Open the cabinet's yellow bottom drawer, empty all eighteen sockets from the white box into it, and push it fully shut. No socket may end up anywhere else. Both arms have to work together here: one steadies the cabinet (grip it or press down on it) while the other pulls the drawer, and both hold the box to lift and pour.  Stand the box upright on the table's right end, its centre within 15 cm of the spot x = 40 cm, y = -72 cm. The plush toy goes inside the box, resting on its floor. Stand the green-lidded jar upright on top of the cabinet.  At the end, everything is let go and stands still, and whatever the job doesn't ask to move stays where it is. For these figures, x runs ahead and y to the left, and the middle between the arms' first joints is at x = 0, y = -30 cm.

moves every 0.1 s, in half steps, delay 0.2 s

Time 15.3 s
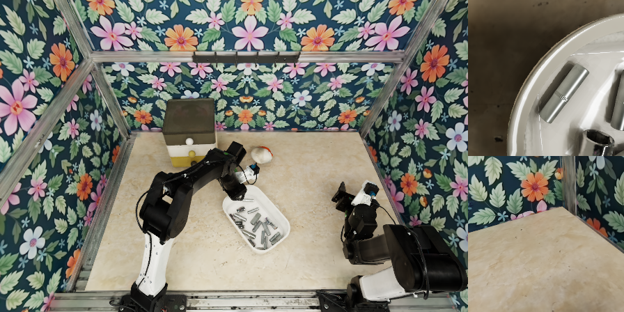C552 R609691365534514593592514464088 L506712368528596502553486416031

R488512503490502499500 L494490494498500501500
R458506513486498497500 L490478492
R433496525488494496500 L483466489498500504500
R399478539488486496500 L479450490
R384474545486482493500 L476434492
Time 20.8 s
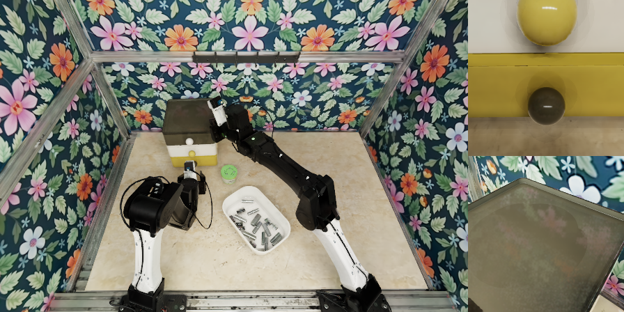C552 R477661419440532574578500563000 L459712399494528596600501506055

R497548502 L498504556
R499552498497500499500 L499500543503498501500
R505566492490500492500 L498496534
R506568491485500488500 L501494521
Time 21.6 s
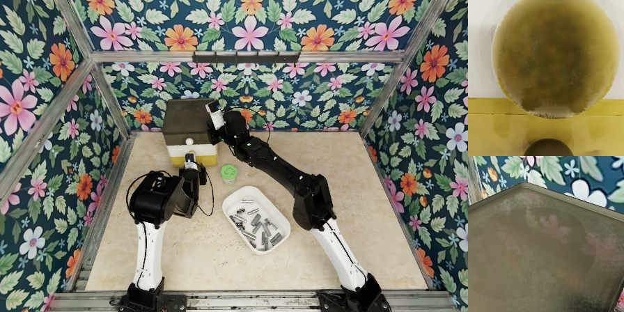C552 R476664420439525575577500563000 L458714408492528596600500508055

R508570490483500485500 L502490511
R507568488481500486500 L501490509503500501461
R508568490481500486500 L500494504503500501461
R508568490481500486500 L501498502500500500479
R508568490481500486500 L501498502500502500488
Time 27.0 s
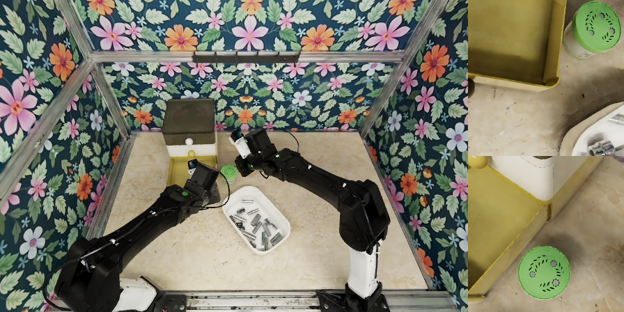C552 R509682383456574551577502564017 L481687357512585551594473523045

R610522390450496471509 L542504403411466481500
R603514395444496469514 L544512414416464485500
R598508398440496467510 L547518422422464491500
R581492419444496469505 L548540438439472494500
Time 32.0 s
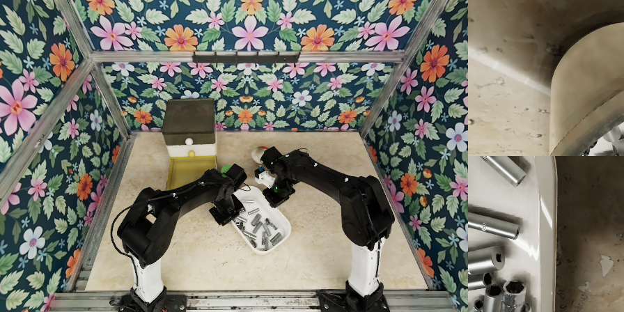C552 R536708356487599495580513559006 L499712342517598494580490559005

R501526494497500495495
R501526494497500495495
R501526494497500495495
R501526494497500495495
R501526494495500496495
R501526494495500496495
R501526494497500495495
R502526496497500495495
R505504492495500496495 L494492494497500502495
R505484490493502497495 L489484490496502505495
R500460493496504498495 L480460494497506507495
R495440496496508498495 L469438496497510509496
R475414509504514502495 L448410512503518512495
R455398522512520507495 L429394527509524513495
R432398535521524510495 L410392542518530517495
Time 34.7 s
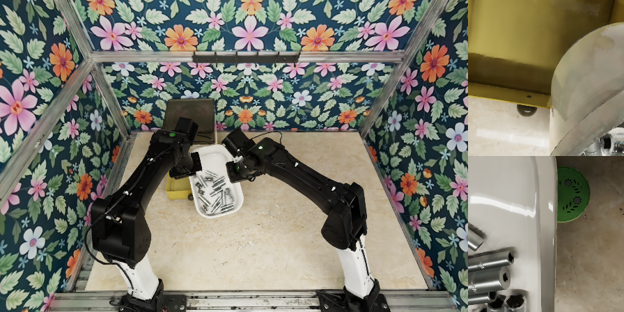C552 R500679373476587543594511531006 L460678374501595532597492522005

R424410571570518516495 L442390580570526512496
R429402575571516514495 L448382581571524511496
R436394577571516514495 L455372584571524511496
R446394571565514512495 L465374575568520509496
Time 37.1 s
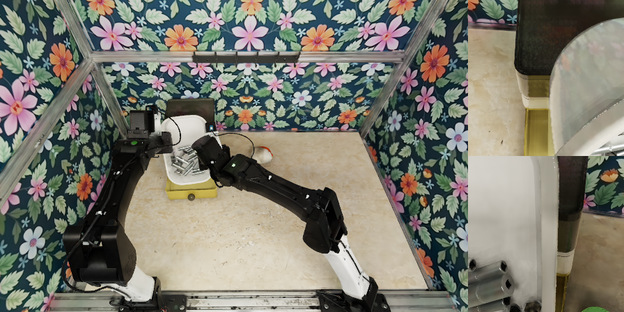C552 R481665389478549584597505523006 L441659392501567574600494504005

L506498501
hold
hold
hold
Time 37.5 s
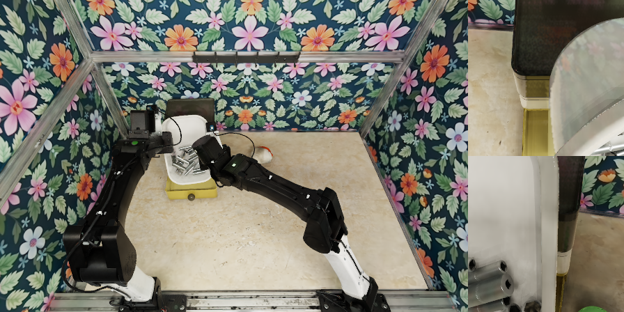C552 R481665389479550584597504522006 L442658392502567574600494503005

R496500498
R496500498
R494494502502500503495 L500492507506504501496
R492488505508500505495 L499486513510506501496
R488482510516504506495 L496478519520508501496
R484478515524508508495 L493470526529512500496
R477482512532510508495 L489476526536514500496
R471490507536514508495 L484486523538516499496
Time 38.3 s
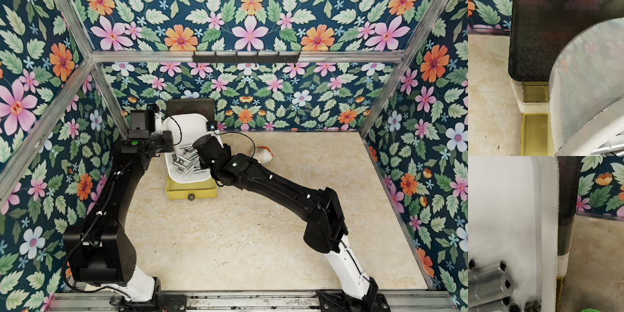C552 R482663390480546586598504521006 L442656394504562578600494500005

R470502498538514507495 L481500515538514499496
R470504491538514507495 L480504510538514499496
R471512488537512509495 L482508505537510502496
R474514486538510511495 L485510503537508502496
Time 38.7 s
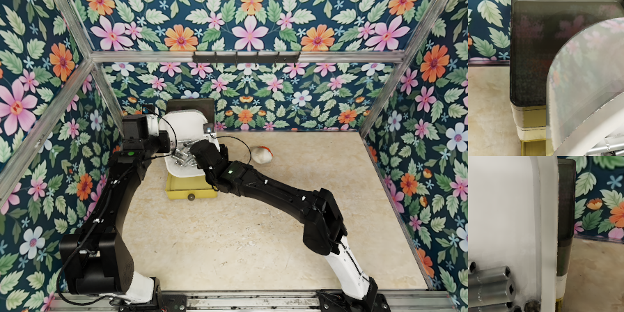C552 R479662390484533593599500516006 L440655395509548587600493493005

R480522487536508512495 L488514500535506503496
R484526486535506513495 L490516499535504503496
R487534484534504512495 L492524498534504504496
R487542484532502513495 L492530495533502503496
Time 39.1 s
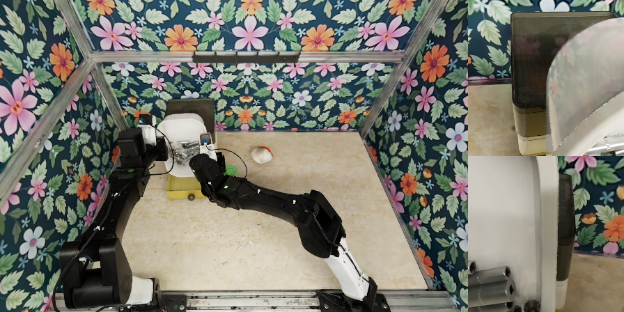C552 R479666388488519597599498513006 L440658393512535593599494489005

R486548485531500511495 L490536495531500504496
R485552484528500510495 L490538492528500503496
R487538484529500508495 L490526492528498503496
R491528482529500508495 L492516491528500503496
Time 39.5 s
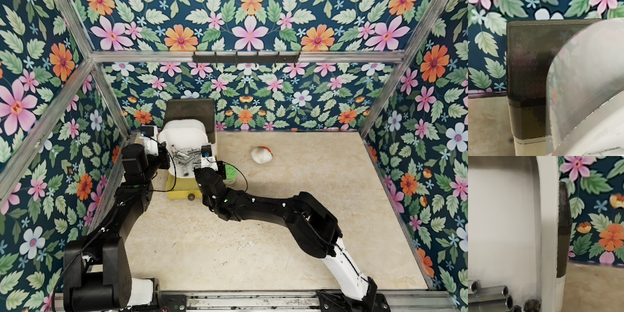C552 R479672387489506599599497511006 L440663391513523596599497487005

R494522480532498505495 L494510487532498501496
R496522476532498505495 L494510483532498501496
R497524473533496503495 L492512477532496501496
R496526472533494503495 L493510474532496498496
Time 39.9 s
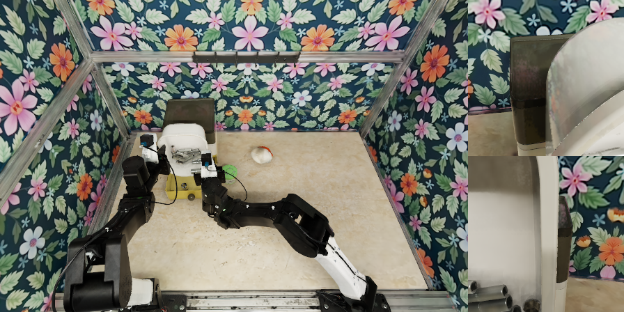C552 R479672386490492599599498510006 L440662389513509599599501487005

R494524468532492501495 L489514469529494498496
R493526467532490498495 L487518465525492498496
R490514466528488496495 L485514462519488497496
R485508467526486495495 L485512462512486497496
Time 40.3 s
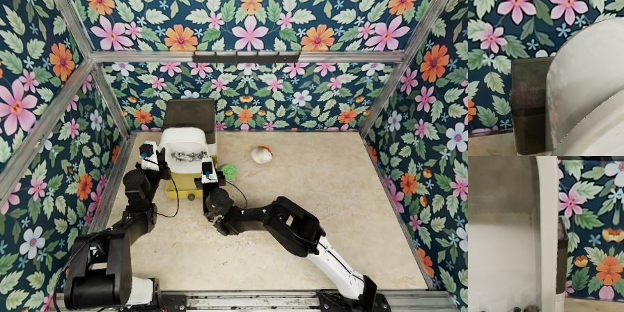C552 R479671384490476597599498510006 L441660384513492599599504487005

R484504472519486492495 L485508467505486497496
R481510474512484492495 L481514471497486495496
R479526483503486491495 L479530483490488492496
R478538488497488485495 L477544491485490488496
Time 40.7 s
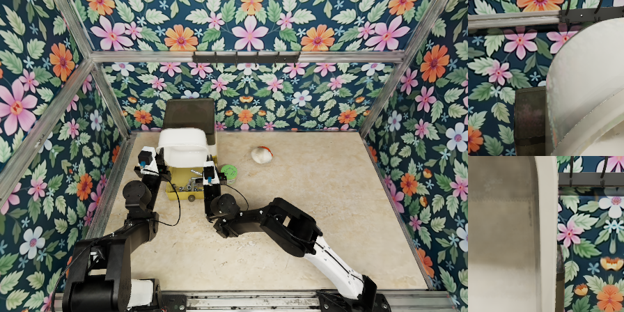C552 R480663381489462592599500512006 L442651379512478597599509490005

R477554491492490484495 L478560500480492487496
R477562494490492485495 L477568505478492488496
R478568495489492483495 L477574508477492486496
R476568496489492483495 L477574508475492487496
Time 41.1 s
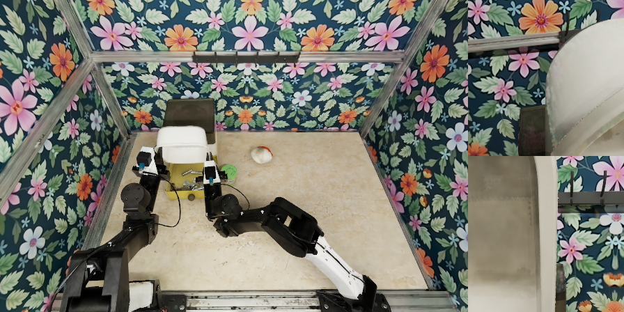C552 R480660380488459590599500513006 L442647377511474596599511492005

R476568496489492483495 L477574508475492487496
R476568496489492483495 L477576508475492487496
R479564497490492485495 L478570507477492486496
R482554498491494487495 L480558510481494489496
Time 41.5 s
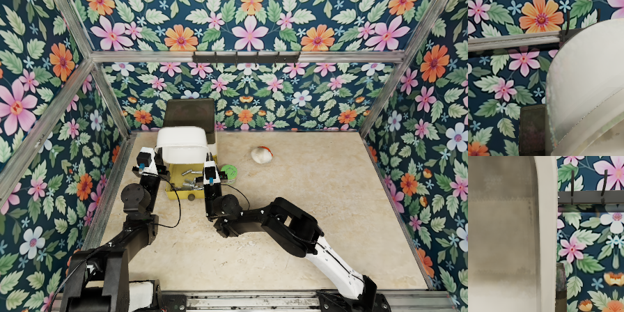C552 R480661379487460591599500514006 L442649376510475596599510492005

R483540499495496489495 L485544510485496491496
R484530498499496491495 L491530508488498493496
R488522496500496493495 L496520505491500497496
R488518496501496494495 L499514503493500497496
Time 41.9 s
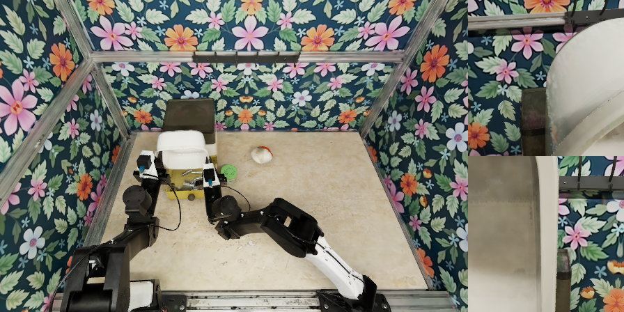C552 R479666380485464592599497515006 L441655377508480598600506493005

R491512497 L500506500
R492506495 L500502500
R492502495
R492500495 L502492499
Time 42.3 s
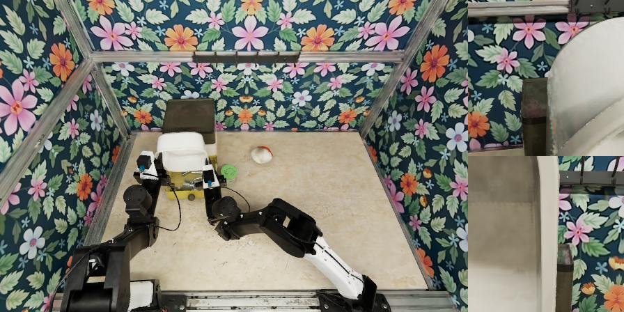C552 R479668380484465592599496516006 L440658377507484599600504494005

R495498496 L502492499
R495498496 L502490499
R495498496 L502490499
R495498496 L502490499
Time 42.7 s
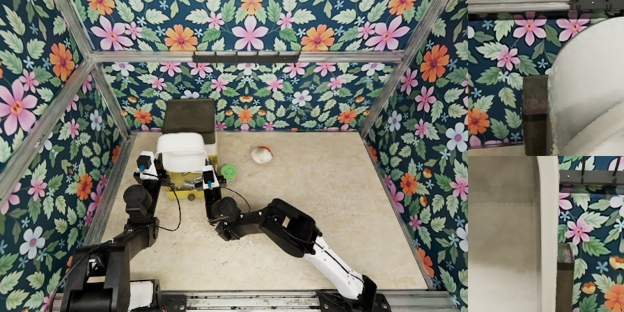C552 R479668380484465592599495516006 L440658377507485599600504494005

R495498496 L502490499
R495500496 L502490499
R496500498 L502490499
R496500498 L502492499
R496500498 L502490499
R496500498 L500492500504500502528
L500492500504500502528
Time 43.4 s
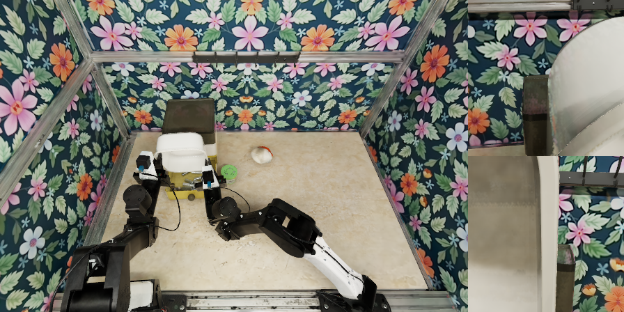C552 R478668379483464592599495516006 L440658377507485599600503494005

L500492500504500502520
R521486510497508514495
R525484513497508514495 L506500501
R525484513497508514495 L506500501
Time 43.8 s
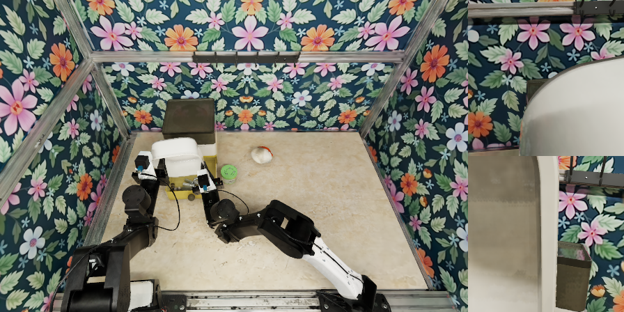C552 R475670378477465591597488520006 L439657377506483598600504495032

R524484511499508513495 L503512491494500502500
R524484511498510511495 L501526480488500500500
R522484512498508511495 L502552451473494499500
R521484510499508510495 L499584425457486497500
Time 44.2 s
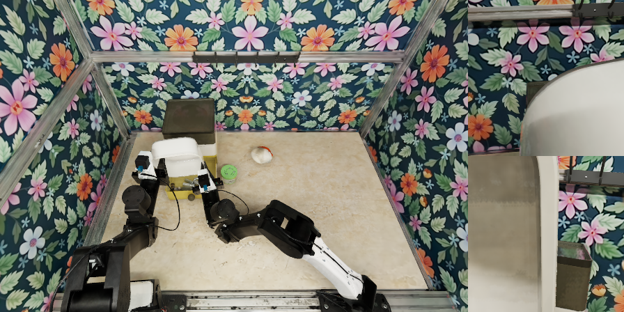C552 R475670378477465591597490520006 L439655376506481598600505495032

R517474508500506507495 L500588390436472496500
R510466505498504501495 L503586369420460497500
R530458502490504488495 L529556364417460497500
R551448498480502477495 L537538366411452496500
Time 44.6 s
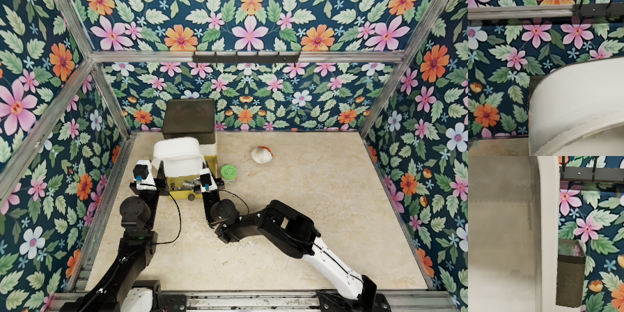C552 R476671378480466592598493518006 L444651360502487599600503498032

R601450490465504465495 L570530383406458492500
R634458487451508458495 L595516393409462488500
R661486479438510457495 L612544434414466492493
R668516472430510455495 L627578479420470495493
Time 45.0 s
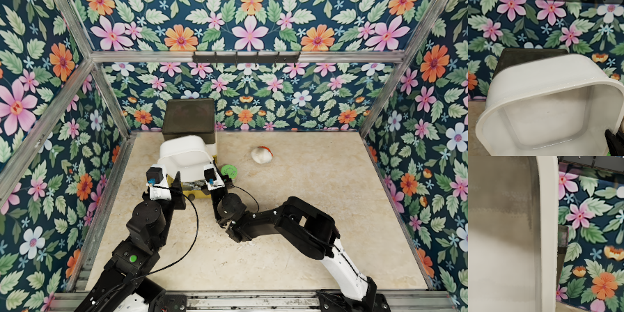C552 R489666376477486596595476519006 L463644347507515599599491494032

R672546467422510457495 L600620526447474503489
R673568462416512459495 L546646556476476506492
R671574458413512468495 L501632561506482501490
R669574452411516477495 L504612569526490495493
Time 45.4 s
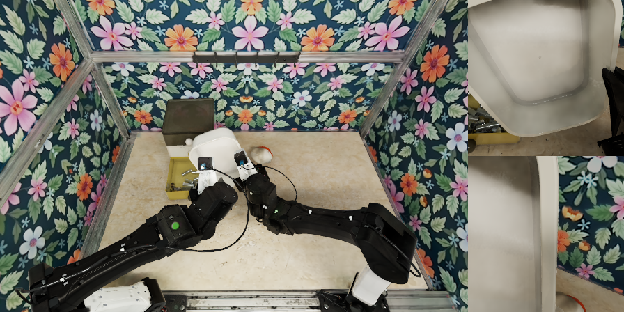C552 R517660374485519597592466521006 L489657348505546588599489500019

R665562453415520486495 L493612566538496497492
R657542455420522497495 L485604562547500496495
R652534459425528506495 L465600549549500499490
R649532461429530512495 L453594538549502499493
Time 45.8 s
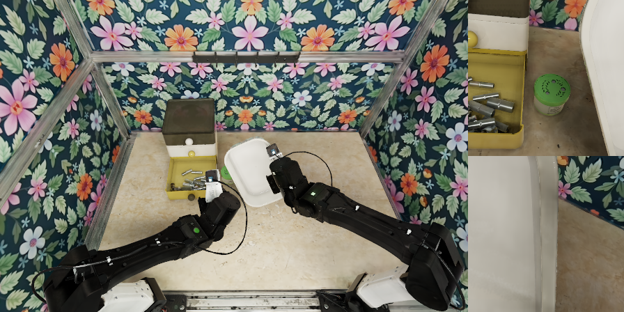C552 R545667371500557582591467523006 L488681357503537593599489501007

R642534462433534517495 L443596530537502505500
R636536464436536523495 L436604523523500509500
R628540469442540528495 L441586524508500512500
R622550475444542531495 L457554530501500509500
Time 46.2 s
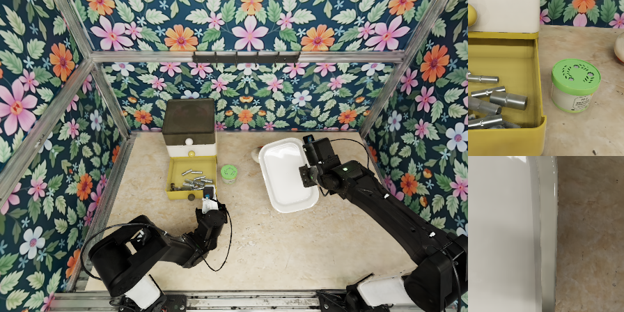C552 R573670369511579560597479510006 L480705361502528596600497498000

R618556476447542537495 L472518542502498503500
R616554480451544539495 L478520547496498505500
R610552481456546543495 L483524551493498507500
R604552485461548547495 L483528551489498509500
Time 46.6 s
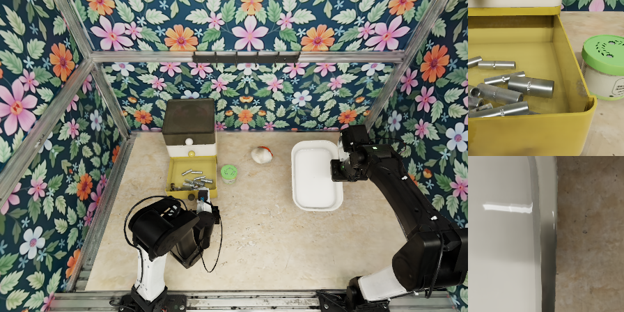C552 R598677367512593534599493485006 L477709368503525597600498498000

R602560489467546548495 L482538560486498511500
R603564493471546547495 L479540571486498511500
R590568499481534536495 L477542579485496510500
R577570505489524526495 L478544581485496510500
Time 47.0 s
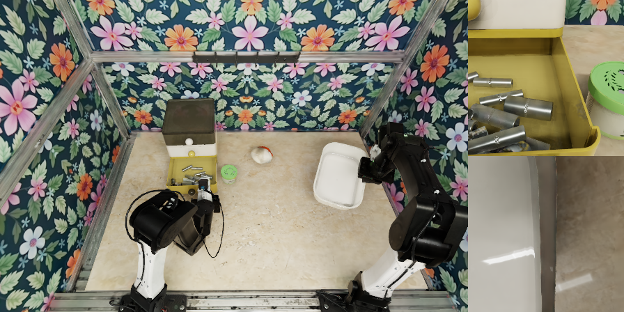C552 R621686367502599516589506456006 L476708380503523597600498498000

R543566503495510518495 L477544579485496510500
R520562509500502512495 L476546580485496510500
R501558509503496508495 L476546577485496507500
R490564499499494510495 L476546573485496507500
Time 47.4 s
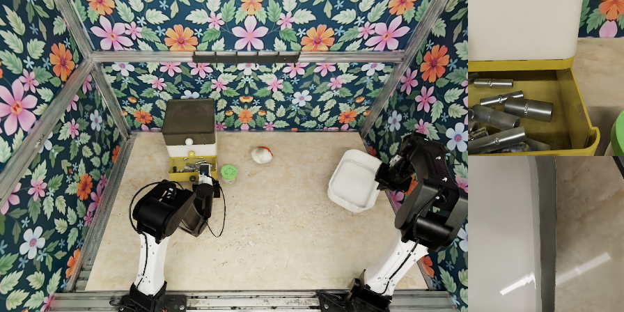C552 R634697367497599512582510443006 L476708396502523597600498498000

R484562494495494510495 L477544560485494507500
R483558492495494510495 L477544549487494506500
R483546492495494510495 L476542532487494506500
R482536490495494510495 L475544524487494506500
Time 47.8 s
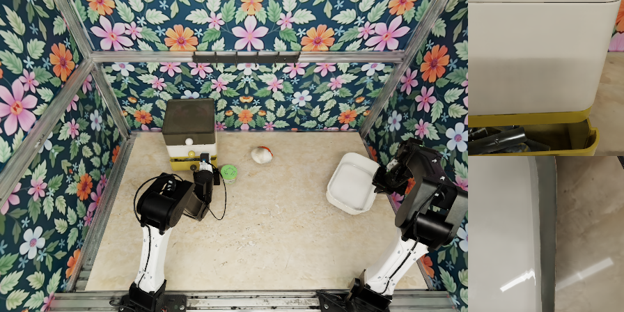C552 R634704367496599512582510443006 L475707408502521598600498498000

R482526490495494510495 L475544514487494506500
R482522490495494510495 L475544509487492506500
R482522490493496512495 L474542505487492506500
R482522490493496512495 L473542503486492504500
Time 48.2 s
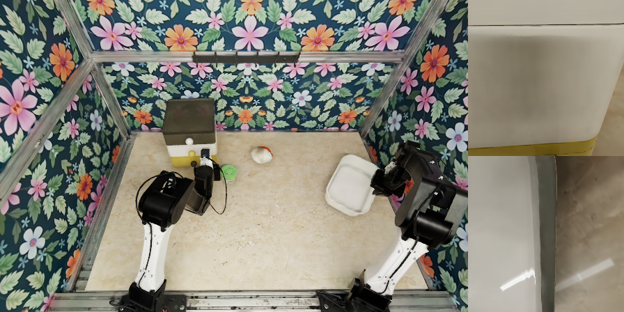C552 R634706367496599512582511444006 L476707411503521598600498498000

R482522490495496510527 L471544500486492504500
R482522490495496510527 L472544501486492504500
R485520488494496509519 L471544500486492504500
R490516488492496505500 L472544501486492504500
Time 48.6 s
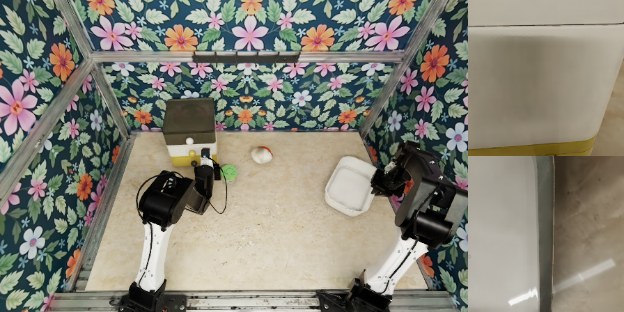C552 R633706368494599513582513444031 L476707412503520598600498498000

R493508490495498503500 L473542499486492504500
R496502491 L477534498489492505500
R497498492 L483520496492494503500
R498498494 L493506497
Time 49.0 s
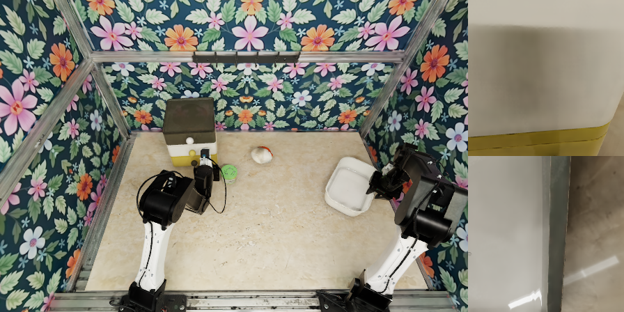C552 R632709367491599511582514445032 L473712412501526597600500499000

R500498496 L502496496
R501496497 L506494498
R502496499 L508492497
R502496499 L506492498
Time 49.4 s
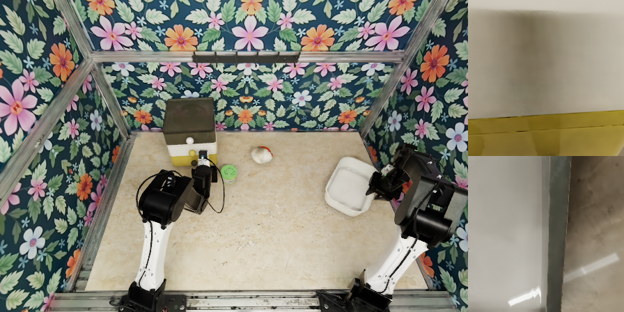C552 R631709366490599510582514445032 L471714412498528596600501501000

R501496502 L506494498
R503496501 L502494499
R503496501 L502494499
R503496501 L502494499
R501496502 L502494499
R501496502 L502494499
R501496502 L502494499
R501496502 L502494499
R501496502 L500494500
R501496502 L500494500
R501496502 L500496500
R501496502
